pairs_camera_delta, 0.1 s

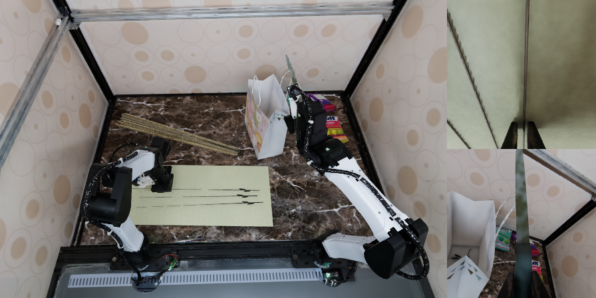R 241 -136 830, 13 -65 75, 89 -26 -38, 17. L -213 153 1049, 14 54 83, 2 -84 54, 9. Camera 985, 0 -53 -85

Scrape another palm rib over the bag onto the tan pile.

R: position x=+0 y=+0 z=+0 rotation rx=+0.0 ry=+0.0 rz=-0.1 grip=-17 | L: grip=-9
